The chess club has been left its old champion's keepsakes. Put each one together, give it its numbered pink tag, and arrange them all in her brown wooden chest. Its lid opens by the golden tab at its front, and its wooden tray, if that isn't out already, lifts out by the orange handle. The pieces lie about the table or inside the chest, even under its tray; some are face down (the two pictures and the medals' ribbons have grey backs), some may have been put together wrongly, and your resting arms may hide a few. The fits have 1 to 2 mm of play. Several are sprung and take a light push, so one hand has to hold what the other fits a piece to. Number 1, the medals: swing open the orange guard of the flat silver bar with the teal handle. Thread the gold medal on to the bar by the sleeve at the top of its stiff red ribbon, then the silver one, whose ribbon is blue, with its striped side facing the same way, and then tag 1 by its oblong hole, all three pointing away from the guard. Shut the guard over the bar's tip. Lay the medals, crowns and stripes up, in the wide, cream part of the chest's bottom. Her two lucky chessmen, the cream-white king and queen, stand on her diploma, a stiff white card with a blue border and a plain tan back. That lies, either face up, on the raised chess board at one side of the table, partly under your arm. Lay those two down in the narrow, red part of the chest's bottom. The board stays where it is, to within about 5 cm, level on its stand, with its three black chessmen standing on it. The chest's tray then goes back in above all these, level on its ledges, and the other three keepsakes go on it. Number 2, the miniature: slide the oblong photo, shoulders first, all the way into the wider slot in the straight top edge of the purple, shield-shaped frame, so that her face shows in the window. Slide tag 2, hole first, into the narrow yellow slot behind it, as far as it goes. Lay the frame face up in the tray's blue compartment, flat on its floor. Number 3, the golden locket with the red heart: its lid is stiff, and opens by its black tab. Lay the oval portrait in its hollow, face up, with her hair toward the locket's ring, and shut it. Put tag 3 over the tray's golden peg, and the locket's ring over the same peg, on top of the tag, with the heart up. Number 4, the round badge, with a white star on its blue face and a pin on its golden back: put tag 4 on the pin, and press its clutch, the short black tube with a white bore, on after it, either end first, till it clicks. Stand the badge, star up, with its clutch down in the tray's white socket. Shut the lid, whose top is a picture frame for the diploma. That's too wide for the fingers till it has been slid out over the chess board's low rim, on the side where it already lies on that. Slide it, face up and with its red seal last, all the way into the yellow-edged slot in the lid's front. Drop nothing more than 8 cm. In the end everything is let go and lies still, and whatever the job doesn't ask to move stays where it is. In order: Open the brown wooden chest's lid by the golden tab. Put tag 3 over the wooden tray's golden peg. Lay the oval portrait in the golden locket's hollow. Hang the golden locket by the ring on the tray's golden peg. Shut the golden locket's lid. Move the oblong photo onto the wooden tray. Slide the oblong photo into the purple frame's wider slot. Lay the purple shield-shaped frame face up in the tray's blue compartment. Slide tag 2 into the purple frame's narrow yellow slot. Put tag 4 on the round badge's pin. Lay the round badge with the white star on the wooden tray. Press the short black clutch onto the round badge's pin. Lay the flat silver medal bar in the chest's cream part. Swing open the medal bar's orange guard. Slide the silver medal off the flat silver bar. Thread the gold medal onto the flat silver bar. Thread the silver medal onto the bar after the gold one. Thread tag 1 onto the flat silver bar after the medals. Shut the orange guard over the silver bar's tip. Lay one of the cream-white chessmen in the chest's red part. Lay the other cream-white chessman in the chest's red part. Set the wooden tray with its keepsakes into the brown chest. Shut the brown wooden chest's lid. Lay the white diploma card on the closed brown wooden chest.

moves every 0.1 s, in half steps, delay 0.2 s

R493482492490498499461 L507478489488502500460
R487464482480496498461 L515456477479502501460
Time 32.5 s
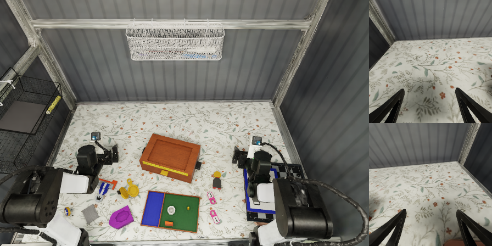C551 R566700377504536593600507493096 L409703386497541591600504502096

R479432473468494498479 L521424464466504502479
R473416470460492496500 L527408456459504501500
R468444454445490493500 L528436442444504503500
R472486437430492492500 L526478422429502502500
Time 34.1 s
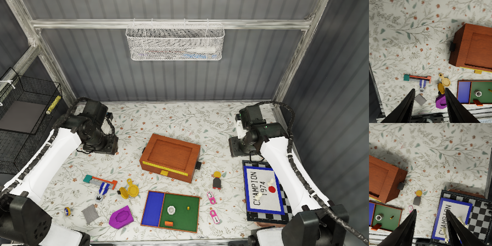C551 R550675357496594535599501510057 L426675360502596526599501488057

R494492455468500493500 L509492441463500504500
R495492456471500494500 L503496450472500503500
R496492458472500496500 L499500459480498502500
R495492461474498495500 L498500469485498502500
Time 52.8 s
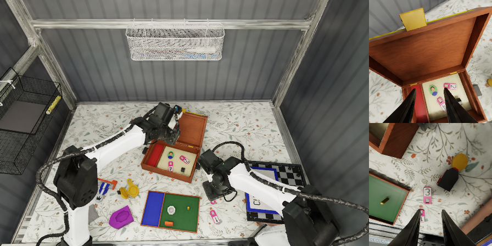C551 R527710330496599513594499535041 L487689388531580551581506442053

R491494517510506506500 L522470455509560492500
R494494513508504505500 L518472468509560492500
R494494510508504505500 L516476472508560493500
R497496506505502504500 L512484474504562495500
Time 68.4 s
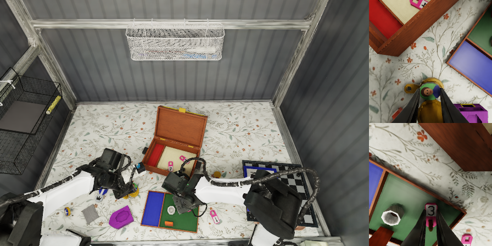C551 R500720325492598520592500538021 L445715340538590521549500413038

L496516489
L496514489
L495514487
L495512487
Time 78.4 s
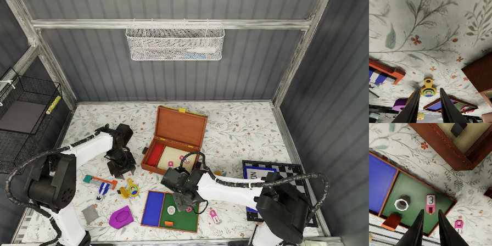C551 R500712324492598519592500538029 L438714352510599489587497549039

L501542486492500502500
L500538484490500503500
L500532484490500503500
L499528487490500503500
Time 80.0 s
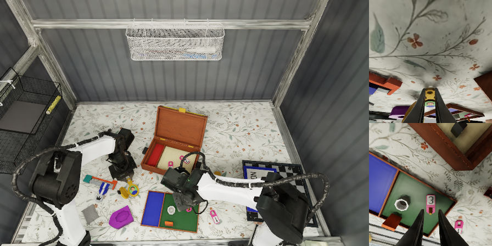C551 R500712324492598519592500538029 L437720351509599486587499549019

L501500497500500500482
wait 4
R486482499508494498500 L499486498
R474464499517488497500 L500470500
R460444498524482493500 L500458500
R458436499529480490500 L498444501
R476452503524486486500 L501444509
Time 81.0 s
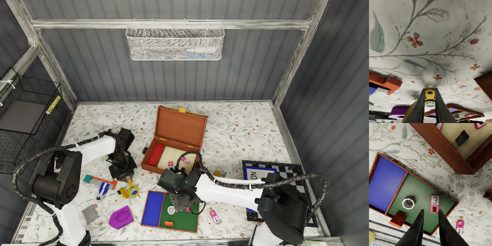C551 R494707324489596525590499544029 L437719350508598484587501549019

R479456503527486482500 L502452511
R481462504529484478500 L500464507
R488472503523486480500 L500472507
R480468505528482481500 L501472509
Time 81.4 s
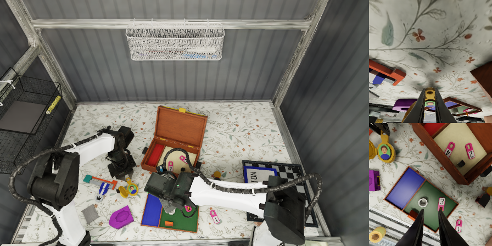C551 R486697324487592538586491551029 L437716350508598484587501549019

R475466508532480479500 L502476511
R461462505538476478500 L526474505498498489490
R452460505541474478500 L552474497490496483490
R461470509539476479500 L576472490484492477490
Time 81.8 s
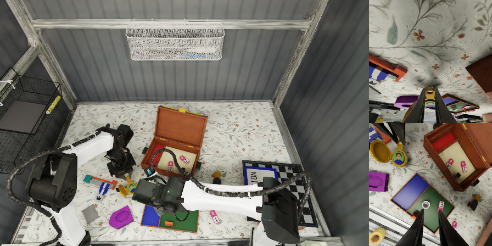C551 R478690323486586549579480557029 L438712351509599485587499550019

R468478512536480479500 L589474482478492474490
R473486514534482480500 L588484476473490474490
R466486513534482482500 L588486476470488473490
R463488512533482485500 L586486477471488475490
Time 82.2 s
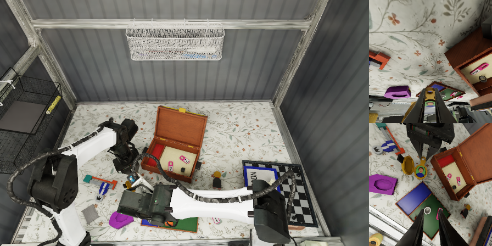C551 R471685322485578560571466562029 L450705351522596482585490551019

R463488512532484488500 L582486482473488474490
R470490513525488492500 L563494484477490481490
R467490510528486493500 L537504488481492488490
R462490511530484492500 L518512492485496495490
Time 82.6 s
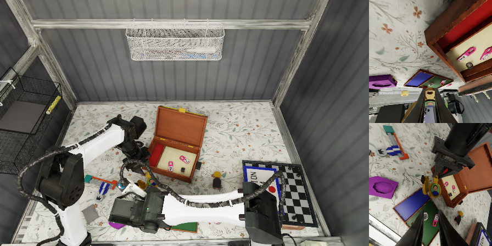C551 R466684322483571568562455564029 L462701349534591475582485556019

R457492509530484492500 L510514494489498497490
R466496509524488493500 L510516497492498498490
R477500516518494494500 L508516498492498498490
R486502520512498497500 L508516498492498498490
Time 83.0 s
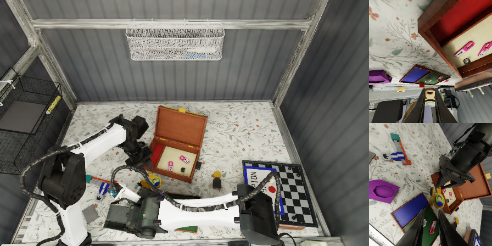C551 R461683322479565573556446563029 L463700348536589473581485557019

R489508525509500499500 L506514499495500499490
R492512526508502498500 L504508500
R495518526507502496500 L503502501
R498524529506502494500
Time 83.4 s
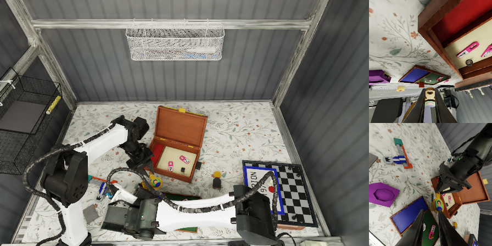C551 R458682323476562575555445563029 L464702347536588470580487558019

R501520525504502495500
R502518520504502495500
R504520514504502495500
R504520511504502495500
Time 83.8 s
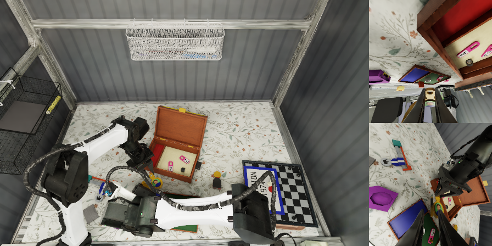C551 R457682326476561575555445563029 L464702347537588470580487558019

R507520512503502494500
R509522511503504494500
R509520511503504494500
R507514508
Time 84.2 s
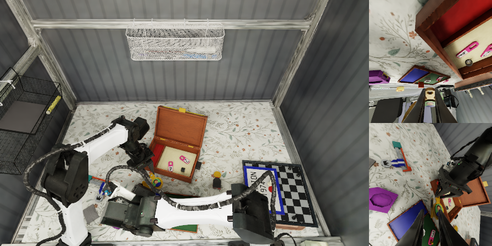C551 R457683326476561575555444562029 L464702348537588470580486558019

R505504504
R502498503
R501496502
hold
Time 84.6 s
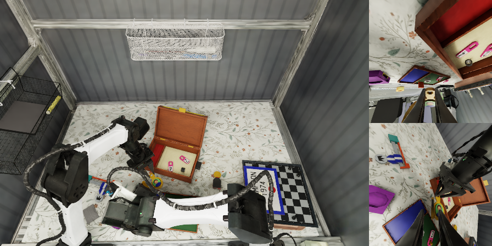C551 R458685327479561576554442561029 L464702348537588471580486558019

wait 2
R501504506
R501510513502502503500
R500514519
R495514519
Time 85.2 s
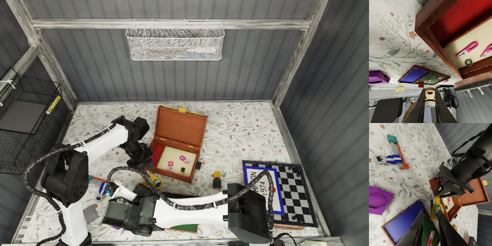C551 R458686328479560577555442560029 L464702348537588471580486558019

R489508516
R488510514
R488514512
R491516512
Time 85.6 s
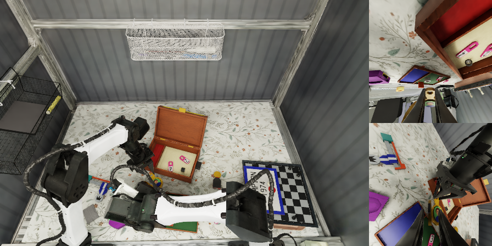C551 R458687331479559578556442559029 L464702348537588471580486558019

R492516510
R491512505
R493510500
R492508495
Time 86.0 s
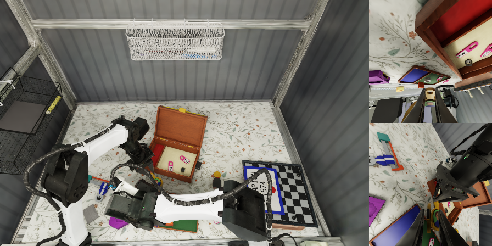C551 R458689333480559578557442558029 L464702348537588471580486558019

R492508495
R492508495
R492508495
R495506496
R495504496
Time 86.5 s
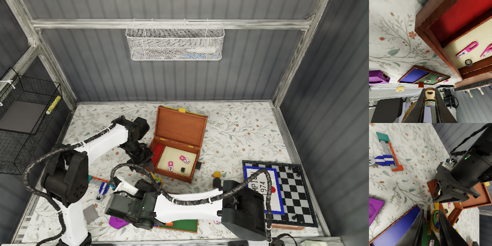C551 R458689333480559578556441558029 L464702348537588471580486558019

R495502496
R495502496
R496502498
hold
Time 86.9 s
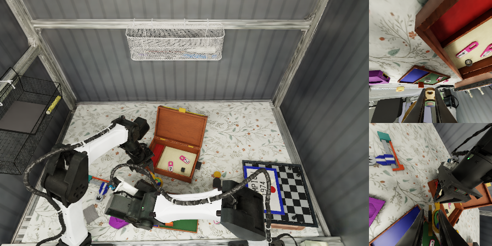C551 R457689333479559578556442559029 L464702348537588470580486558019

hold
R499498498500500500495
R500498500500500500495
R500498500500500500490
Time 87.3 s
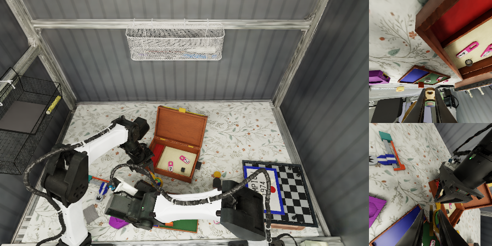C551 R457690333479560577556442560027 L464702348537588470580486558019

R500498500500500500490
R500498500500500500490
R500498500500500500492
R500498500500500500494
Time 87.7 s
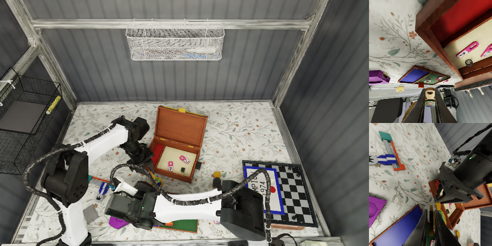C551 R457690333479560577556442560014 L464702348537588470580486558019

R500498500500500500495
R500498500500500500495
hold
hold
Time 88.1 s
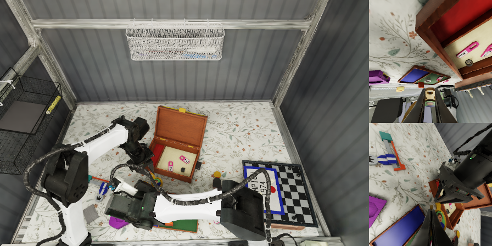C551 R457690333479560577555442560005 L464702348537588470580486558019

hold
R500498500502500499505
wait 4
R503494505496504509500
R507492508491506517500
R511488510482510529500
R514484512475514540500
R518482515469516549500
R521482516467516550500
R521484516467516550500
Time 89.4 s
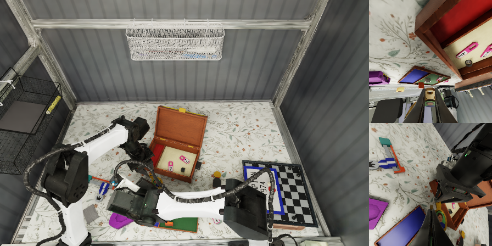C551 R458689334475563574565454561005 L464702348537588471580486558019

R523486515467516550500
R523488515468518552500
R523490515467518550500
R524492514469518549500
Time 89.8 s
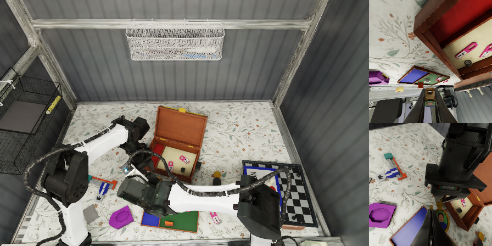C551 R461687337466567566577480560005 L465702348537588471580486558019

R524494514469518549500 L500500496
R526496512469518549500 L498500497
R526498512469518549500
R525500511469516549500
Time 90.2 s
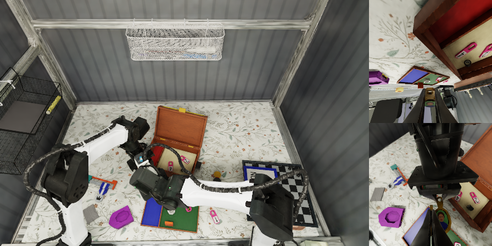C551 R464687339456568559584507554005 L465702348537588471580485558019

R525502511470516548500
R527502510470516548500 L500500496
R527504510471516545500 L500500496
R526506508471516545500 L500498496
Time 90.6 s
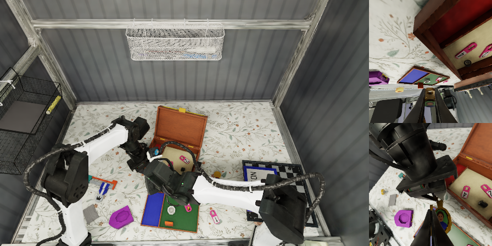C551 R467687341446565553583534544005 L465702348537588471580486558019

R526508508471516545500 L500500496
R526510508471516545500
R527512507471516545500
R526512505471516545500
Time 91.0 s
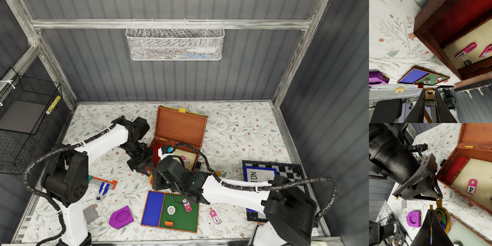C551 R469689342436559549576557531005 L465702348537588471580486558019

R526514505471516545500
R525516504471516545500
R524516502471516545500
R523518503471516545500
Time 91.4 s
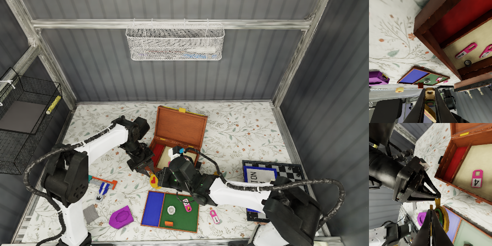C551 R472691343428551547563576515005 L465702348537589471580486558019

R522518501470516543500
R518520503473516541500
R518518503476514538500
R516516504480514533500
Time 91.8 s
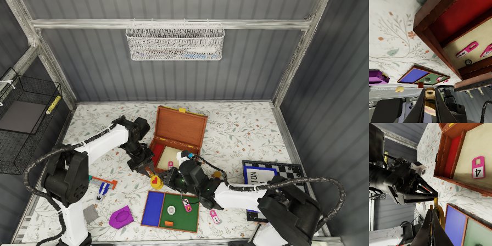C551 R474693343422542546547588498004 L465702348537588471580486558019

R515516502480512533500
R515518502480514533500
R517518501481512530500
R515512502487510522500
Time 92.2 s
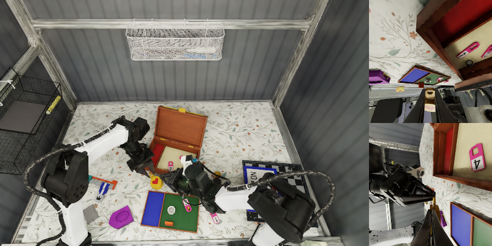C551 R475696343418534546531594486005 L464702348536589471580487558019

R515508502493506511500
R515506502494506506500 L505498501
R518506503493506504500 L506498503
R518506503493506504500 L506498503
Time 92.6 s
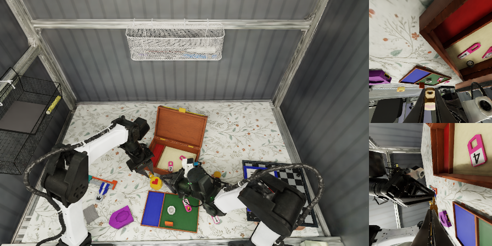C551 R475696343417530546525595483005 L464702347535589470580488558019

R518508503493506504500 L506498503
R516506504495506503500 L505498504
R515506505495506503500 L503498505
R513508506496506500500 L503500505
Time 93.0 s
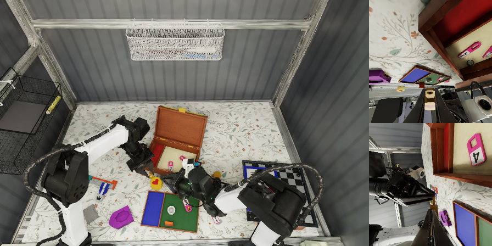C551 R475696342416529546523596483005 L464702347535589470580488558019

R511508507496506500500 L503500505
R511508507496506500500 L502500503
R510506508496506500500 L502500503
R509508507496506500500 L502500503
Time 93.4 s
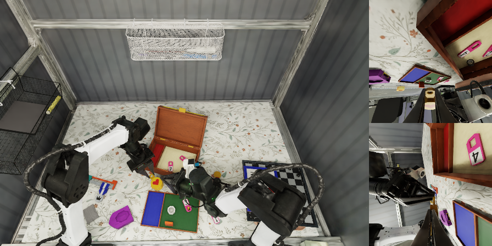C551 R476696342416528546523596482005 L465702347536588470580487558019

R509508507496506500500
R509508507497506499500
R509508507496506498500
R507508508496506498500
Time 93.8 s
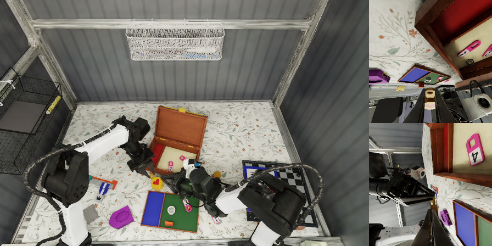C551 R476696342416528546522596482005 L465702347536588470580487558019

R507508508496506498500
R506506506496506498516
R506508506496506498516
R501504502501502497511
R485494486506490499500 L496504505500494504490
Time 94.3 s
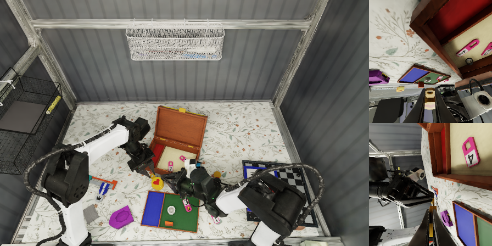C551 R479698345420531551521595476019 L466702347538587469581485556019

R480486482508486502500 L495504508501494506490
R482484485508486502500 L495504508501494506490
R492480479508486502500 L495504508501494506490
R505476476508488502500 L495504508501496506490
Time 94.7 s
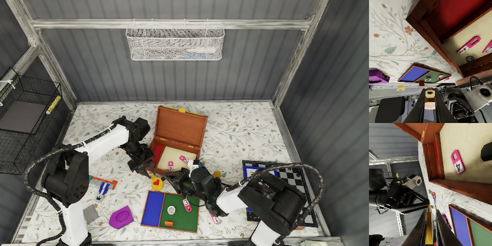C551 R480699345421532551522594475020 L466702346538587469581485556019

R532470479506492503500 L497504506
R554462482506496503500 L497502506
R571458498506496503500 L510498497504506502490
R579462511 L521494488506512503490
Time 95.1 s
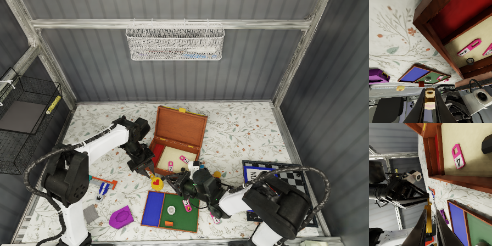C551 R483697342418531549523595477020 L465702347536588469581487558019

R576472515 L527490482506516503490
R574482507499492498500 L539486472510522506490
R574486503496488498500 L543482467513526506490
R570486500496488498500 L542482466513528506490
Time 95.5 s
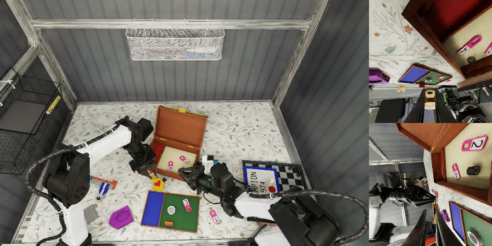C551 R497690347420528553520596479020 L468701345533590470584487552019

R569484499496486498500 L541482464514528508490
R566480498497486499500 L541484467514528508490
R564474502500486500500 L539486468514528508490
R562464507503484501500 L538494466512530509490
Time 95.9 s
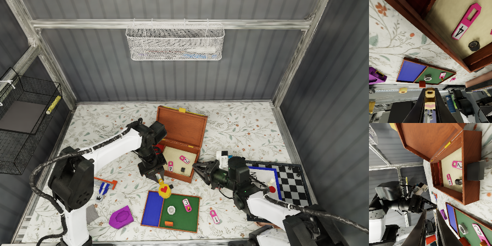C551 R511689350421530553521595476020 L476700339525593472592487538019

R563458509504484502500 L538502466512530509490
R561458505504484502500 L536510467511530510490
R534468494504484502500 L545526462513534513490
R507480484502484503500 L552536458515540514490
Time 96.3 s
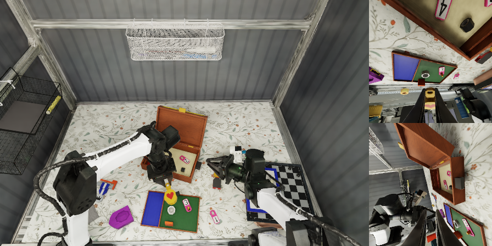C551 R524685355422530554521595476020 L484698334518595476596488524019

R492488482502486503500 L555544456515542514490
R493486488502488503500 L551544465516540511490
R495486491504492502500 L545542478517534509490
R496484493503492501500 L537536488516528507490
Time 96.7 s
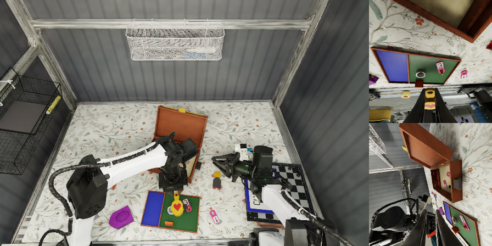C551 R526684354419530551521595477020 L492703325507597478600494504019

R496484498 L530532492512522505490
R498484501 L526528494511520503490
R500490500 L522524494508518502490
R502496499 L520522495508516502490
